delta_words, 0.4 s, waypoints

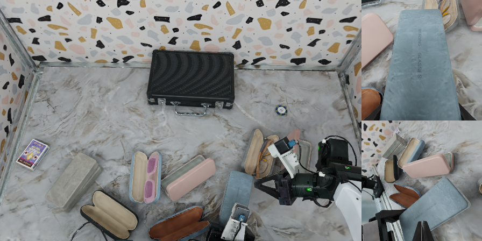R 196 769 254, -81 55 20, 56 63 54, 0. L 129 858 176, 20 60 77, 96 6 -29, 66. Camera 933, 0 87 50, 100 0 0

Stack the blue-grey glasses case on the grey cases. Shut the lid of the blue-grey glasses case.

R right 2 up 9 away 1 tipaway 3 L right 9 up 17 away 1 tipaway 1 ccw 1 tipright 3 close 40
